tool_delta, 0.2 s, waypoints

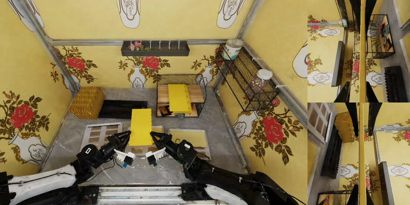R -8 605 300, -77 1 64, 2 -100 5, 4. L -124 595 294, 72 0 69, 0 100 0, 21. Camera 799, 0 77 64, 100 1 0

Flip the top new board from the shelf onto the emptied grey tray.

R500500500500500500496 L492507474497500499501
